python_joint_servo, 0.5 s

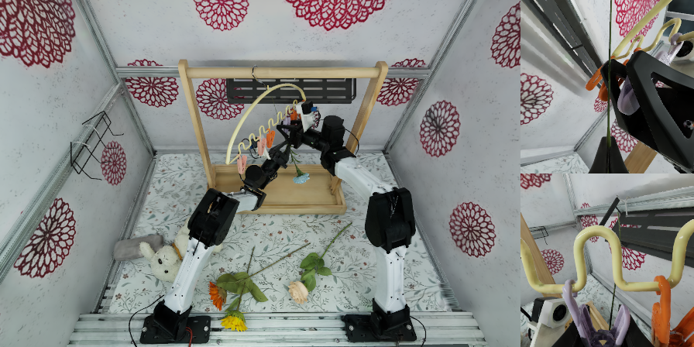R joints 16 124 105 17 -40 10, 564 -28 326, 56 83 -1, 82 -55 -16, 29. L joints -30 142 95 75 10 -51, 543 -51 267, 65 -60 47, -72 -29 63, 1. Camera -122 59 891, 64 -1 -77, -1 -100 0
right.servo_j([0.278, 2.171, 1.839, 0.297, -0.699, 0.167])
right.gripper.move(0.029)
left.servo_j([-0.527, 2.485, 1.654, 1.316, 0.183, -0.888])
left.gripper.move(0.001)

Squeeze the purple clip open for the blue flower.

right.servo_j([0.350, 2.274, 1.941, 0.286, -0.623, 0.168])
right.gripper.move(0.027)
left.servo_j([-0.423, 2.449, 1.556, 1.364, 0.272, -0.908])
left.gripper.move(0.000)
